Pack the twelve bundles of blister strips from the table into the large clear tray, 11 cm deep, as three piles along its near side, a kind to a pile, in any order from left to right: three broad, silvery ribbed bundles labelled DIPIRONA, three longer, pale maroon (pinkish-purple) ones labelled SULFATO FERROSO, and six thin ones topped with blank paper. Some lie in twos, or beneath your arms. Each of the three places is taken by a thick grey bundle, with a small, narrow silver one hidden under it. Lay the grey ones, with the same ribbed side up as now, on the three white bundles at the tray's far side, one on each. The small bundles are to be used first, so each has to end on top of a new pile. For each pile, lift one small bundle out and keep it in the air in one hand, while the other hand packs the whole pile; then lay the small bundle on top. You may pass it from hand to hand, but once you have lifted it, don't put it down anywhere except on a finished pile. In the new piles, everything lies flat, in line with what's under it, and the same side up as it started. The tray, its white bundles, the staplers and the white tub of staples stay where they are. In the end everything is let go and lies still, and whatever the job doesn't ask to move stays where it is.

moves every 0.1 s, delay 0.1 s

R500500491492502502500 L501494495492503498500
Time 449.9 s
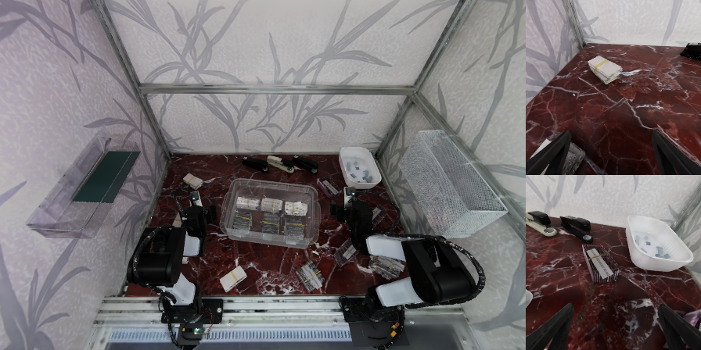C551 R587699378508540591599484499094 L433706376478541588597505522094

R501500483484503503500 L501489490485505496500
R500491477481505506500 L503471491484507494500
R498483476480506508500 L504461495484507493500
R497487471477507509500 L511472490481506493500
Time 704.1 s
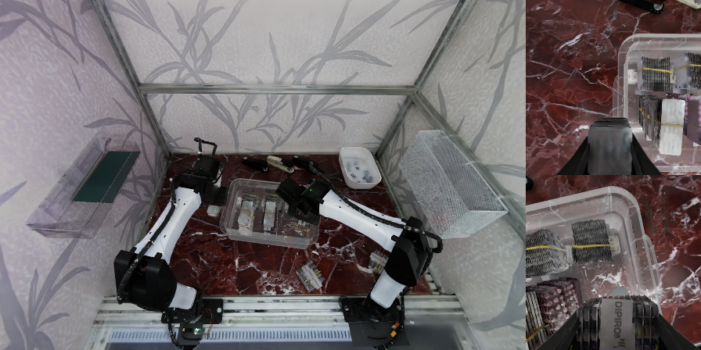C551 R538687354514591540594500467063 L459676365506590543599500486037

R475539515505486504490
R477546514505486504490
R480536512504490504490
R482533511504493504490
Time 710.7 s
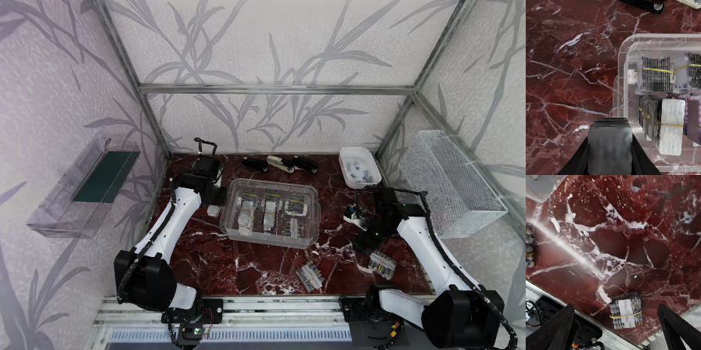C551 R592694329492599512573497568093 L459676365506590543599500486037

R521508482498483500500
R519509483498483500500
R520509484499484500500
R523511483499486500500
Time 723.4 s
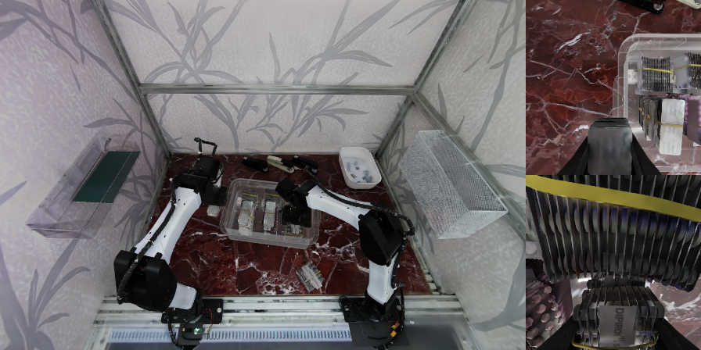C551 R533709354500600508599501486064 L459676365506590543599500486037

hold
hold
hold
hold
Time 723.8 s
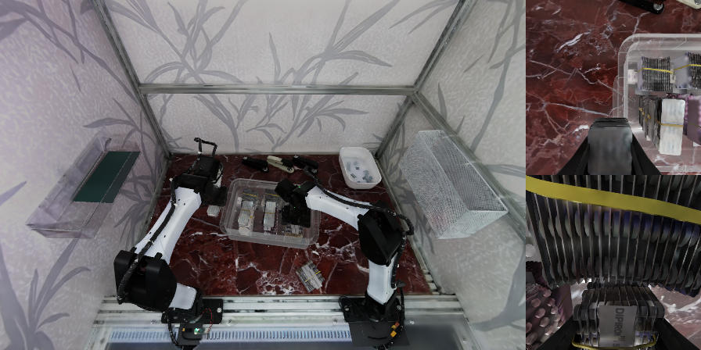C551 R533709354501600509599501485064 L459676365506590543599500486037

R501501500499500500519
R501500500499500500519
R500500500499500500517
hold
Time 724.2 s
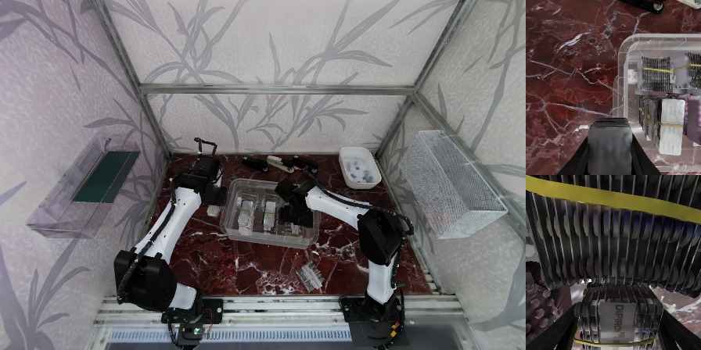C551 R533709354501600509599501485081 L459676365506590543599500486037

hold
hold
R502484496498500499500
R505468493497500498500
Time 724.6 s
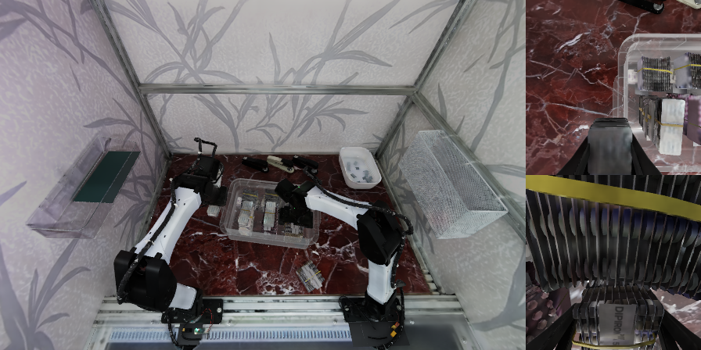C551 R533709354501600508599500485081 L459676365506590543599500486037

R503454493499498499500
R502448492501497499500
R503450480503493500500
R502450470506489501500
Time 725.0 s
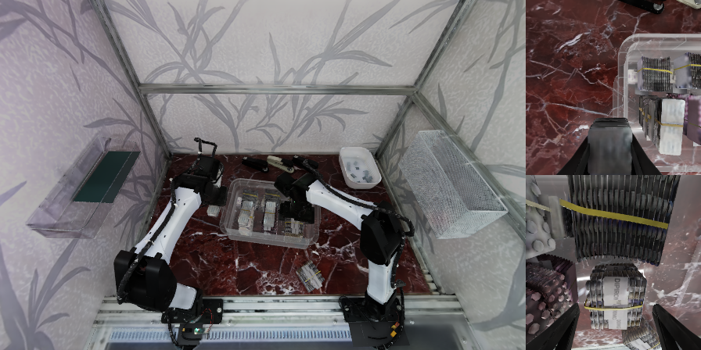C551 R532700353502600507599499486081 L459676365506590543599500486037

R506457460508485501500
R510468456508484500500
R514478455508483499500
R510486471506488500500
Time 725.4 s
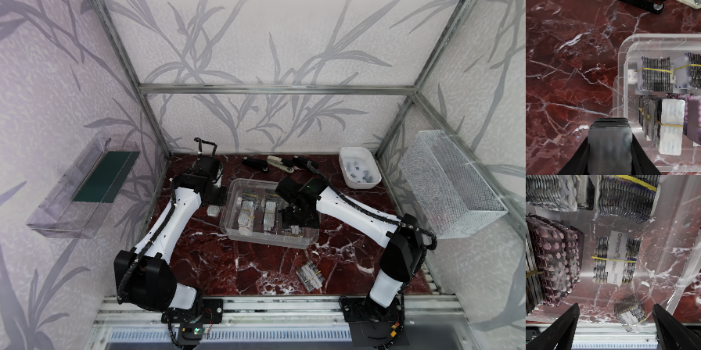C551 R533689341500599513600500500081 L459676365506590543599500486037

R511490473507488501513
R512493472507487502513
R515495464508485502507
R508491474508488503500
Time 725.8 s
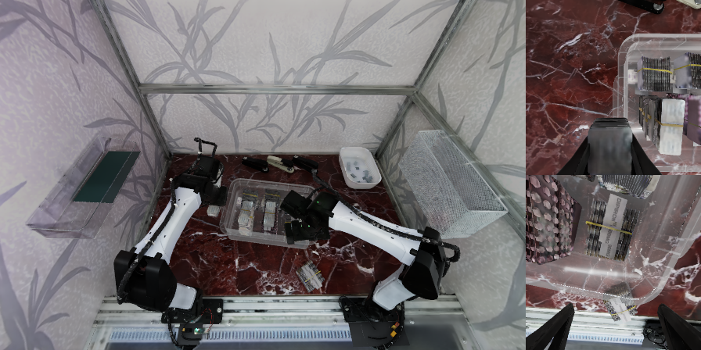C551 R537688329500599515599498514093 L459676365506590543599500486037

R505498477509488505500
R505508477509487505500
R507514474508487504500
R503515474508486506500
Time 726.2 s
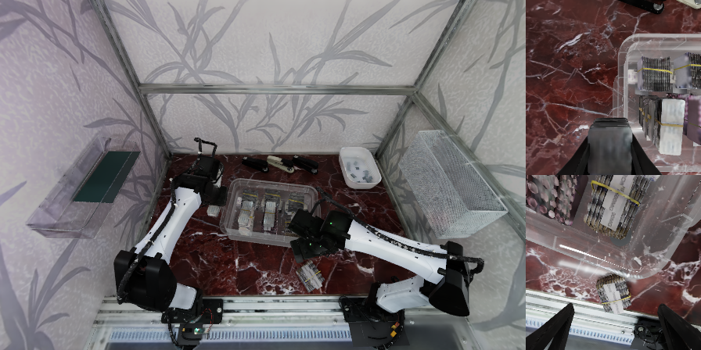C551 R541690318496598519596498527093 L459676365506590543599500486037

R500518479508487508500
R500521480508487507500
R497517485507489507500
R495513492506492507500
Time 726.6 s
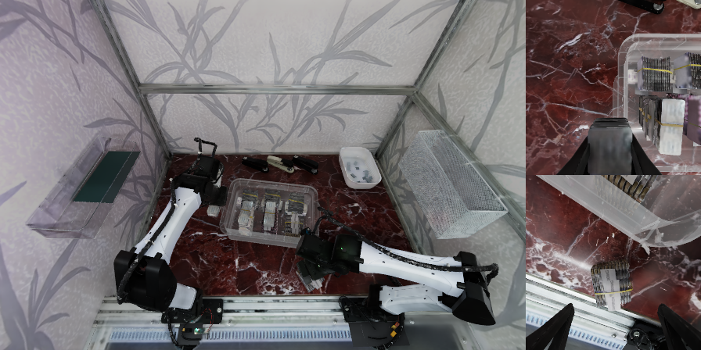C551 R544697308491597522591499541093 L459676365506590543599500486037

R495511497505495506500
R497511499504496505500
R497509499504497504500
R497506499504497504500
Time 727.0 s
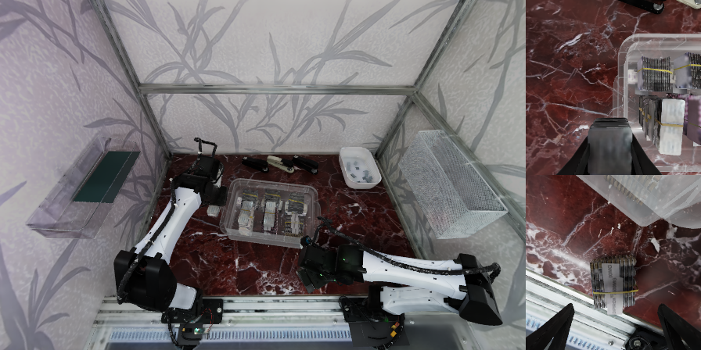C551 R545703305489597523589499546093 L459676365506590543599500486037

R496504500503497504500
R497504500503498504500
R498504500503498504500
R498505499503498503500
